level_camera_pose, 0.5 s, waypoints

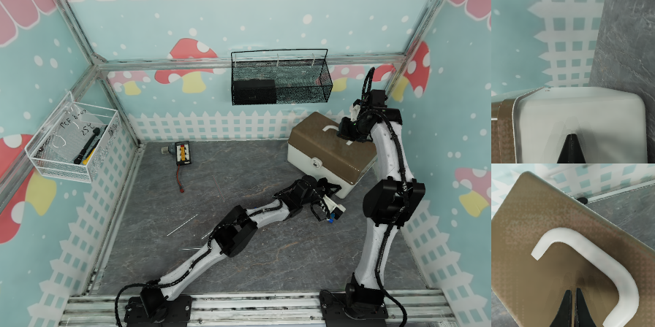R 363 644 653, -17 81 56, 94 30 -15, 0. L 361 796 509, 93 13 34, -13 99 -3, 0. Camera 884, 0 78 62, 100 1 0
R591661413483581556594530485000 L590699377593513534487599497000

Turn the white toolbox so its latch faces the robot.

R591659414483580558594530486000 L590699378592513536488599494000
